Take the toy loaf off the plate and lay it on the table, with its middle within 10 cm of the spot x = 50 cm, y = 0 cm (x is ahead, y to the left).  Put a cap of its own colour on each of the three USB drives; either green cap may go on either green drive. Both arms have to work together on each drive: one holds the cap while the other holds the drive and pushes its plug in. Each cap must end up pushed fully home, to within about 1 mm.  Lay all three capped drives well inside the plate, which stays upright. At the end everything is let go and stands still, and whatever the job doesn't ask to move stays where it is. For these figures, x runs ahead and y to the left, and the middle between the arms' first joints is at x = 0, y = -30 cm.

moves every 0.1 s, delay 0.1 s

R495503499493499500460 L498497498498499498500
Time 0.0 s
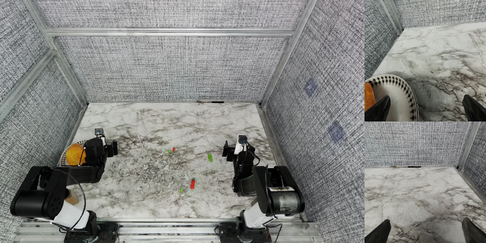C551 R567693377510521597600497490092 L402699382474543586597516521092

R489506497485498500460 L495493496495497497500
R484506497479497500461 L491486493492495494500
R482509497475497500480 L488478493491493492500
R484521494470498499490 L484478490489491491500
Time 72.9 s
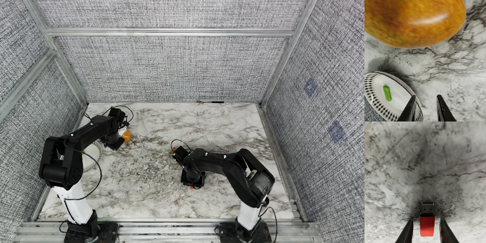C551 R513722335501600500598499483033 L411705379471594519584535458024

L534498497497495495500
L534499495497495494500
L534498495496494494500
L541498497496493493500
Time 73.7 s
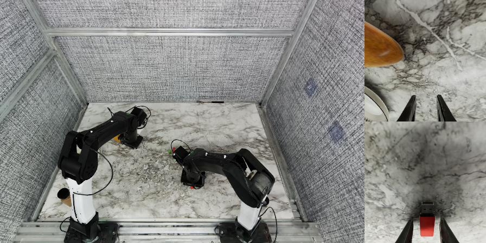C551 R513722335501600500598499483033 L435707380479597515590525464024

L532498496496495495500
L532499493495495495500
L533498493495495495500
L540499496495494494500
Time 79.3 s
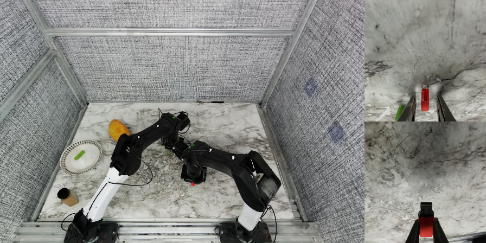C551 R514710334503600496598496482017 L489722382500600501597501478024

R497487503503499502490 L500496500
R497489503503499502490 L500496500
R498493502 L500497500
R500497500 L500496501
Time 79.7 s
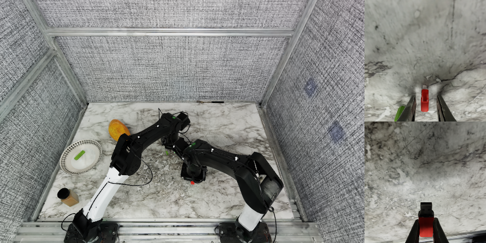C551 R513707335501600498598499482017 L489722382500600502597501478024

L501496501
L501496501
L500496501
L500496501
L500496501
L501496501
L501497501
L501496501
L501497500
L500497500
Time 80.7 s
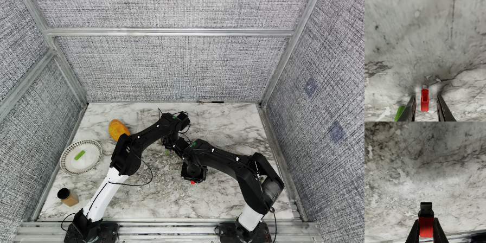C551 R513707335501600499598499482017 L489721382500600502597501478024

L500498500
hold
L500498500
L500498500
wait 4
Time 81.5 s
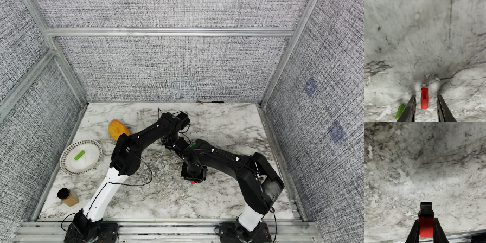C551 R513707335501600499598499482017 L489721382500600502597500478024

hold
hold
L500501499499500500476
L500501499499500500476
L499493499499500500492
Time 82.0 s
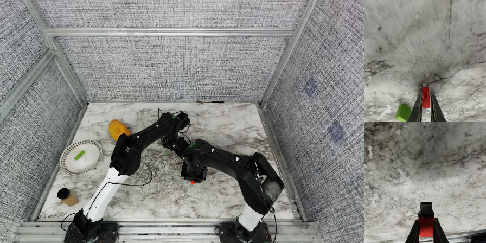C551 R513707335501600499598499482017 L489720382500600503597501478008

L499488498499500501493
R496499505503493499490 L493480494498501496493
R493498509506485498490 L488475489496503492493
R490497513509479497490 L481478482493506486493
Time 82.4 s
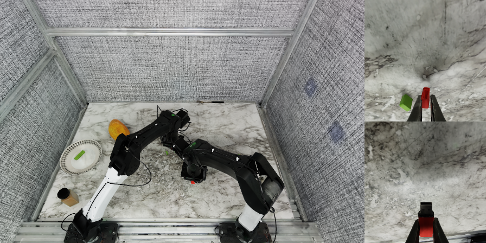C551 R513707335501600499599498483017 L489717382501600502597500477008

R487495516510476497490 L480479485494507481493
R486495518511474496490 L480484488494508477493
R486496519511474496490 L484488488494510476493
R487498519511473495490 L488490487493511475493
